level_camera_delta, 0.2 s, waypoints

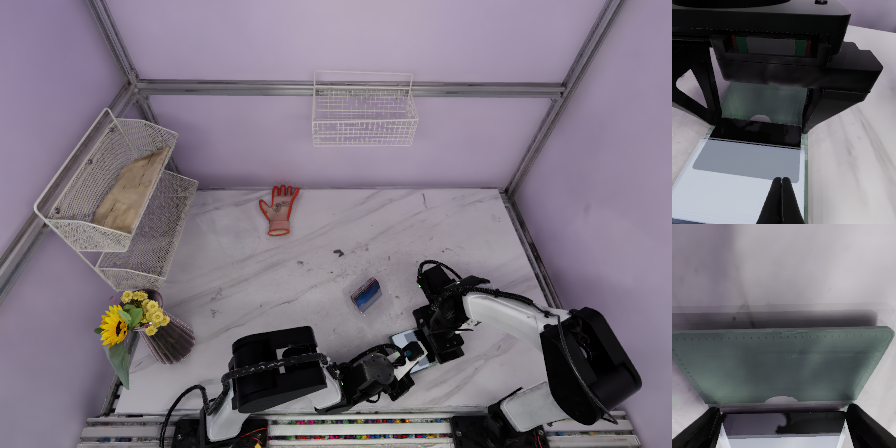R 249 868 317, -8 100 -4, 34 -1 -94, 85. L 196 863 264, 80 43 42, 46 0 -89, 0. Camera 889, 1 78 63, 100 -1 0

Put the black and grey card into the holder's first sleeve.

R494499498499500500495 L497509499499501504500
